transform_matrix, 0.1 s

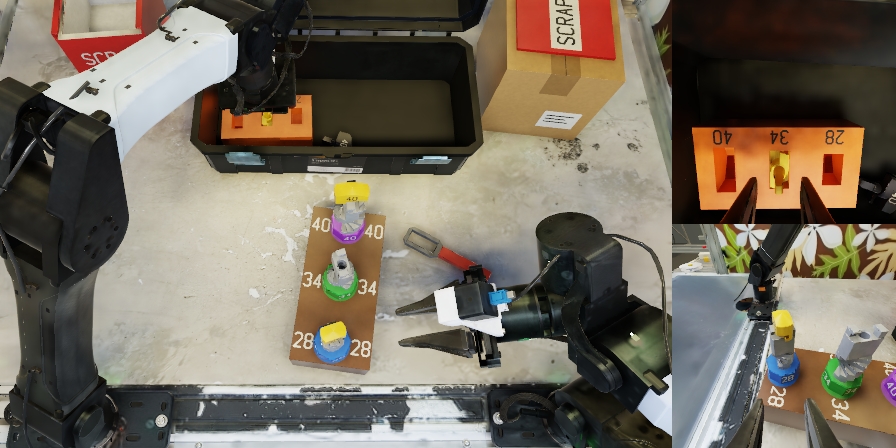R 96 -86 156, -7 95 -31, 100 8 0, 26. L 444 100 70, 29 0 -96, 4 -100 1, 30. Camera 4 9 721, 35 -2 -94, -1 -100 2
right matrix: -0.028 0.997 -0.074 0.096 0.313 0.080 0.946 -0.086 0.949 0.004 -0.314 0.156; gripper: 0.026
left matrix: 0.956 0.035 0.290 0.444 0.036 -0.999 0.001 0.100 0.290 0.009 -0.957 0.070; gripper: 0.030

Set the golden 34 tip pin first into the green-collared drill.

right matrix: -0.028 0.997 -0.073 0.096 0.312 0.078 0.947 -0.086 0.950 0.004 -0.314 0.156
left matrix: 0.958 0.032 0.286 0.442 0.032 -0.999 0.006 0.101 0.286 0.004 -0.958 0.059
